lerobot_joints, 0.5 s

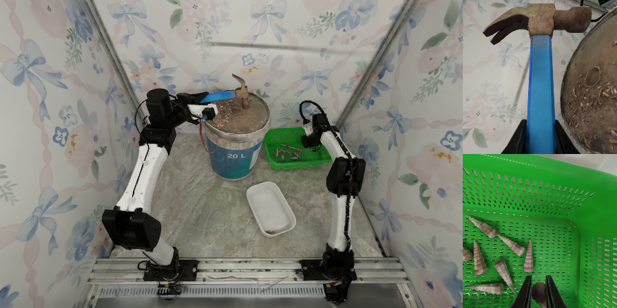R joints -4 140 129 -47 2 -17, 600 -354 93, 51 -8 -86, 17 -97 19, 14. L joints -5 91 100 -10 36 75, 461 163 479, 74 -67 -2, -20 -19 -96, 25. Camera -119 78 884, 63 -1 -78, 0 -100 1
{"right_j1.pos": -3.9, "right_j2.pos": 140.2, "right_j3.pos": 128.6, "right_j4.pos": -47.1, "right_j5.pos": 2.3, "right_j6.pos": -17.2, "right_grip.pos": 15, "left_j1.pos": -5.2, "left_j2.pos": 91.1, "left_j3.pos": 99.8, "left_j4.pos": -9.7, "left_j5.pos": 36.2, "left_j6.pos": 74.8, "left_grip.pos": 27}

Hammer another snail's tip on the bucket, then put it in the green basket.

{"right_j1.pos": -4.5, "right_j2.pos": 143.3, "right_j3.pos": 124.3, "right_j4.pos": -41.9, "right_j5.pos": 0.6, "right_j6.pos": -18.4, "right_grip.pos": 0, "left_j1.pos": -5.2, "left_j2.pos": 91.1, "left_j3.pos": 99.8, "left_j4.pos": -9.7, "left_j5.pos": 36.2, "left_j6.pos": 74.8, "left_grip.pos": 0}
